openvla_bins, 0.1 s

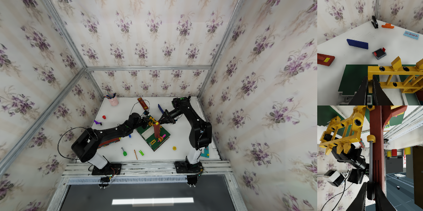R 12 121 734, -83 53 15, 34 71 -62, 14. L -81 124 878, 65 -15 74, 67 57 -48, 7. Camera 883, 0 -65 -76

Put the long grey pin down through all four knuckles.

128 128 128 128 128 128 0 128 129 128 128 128 127 0
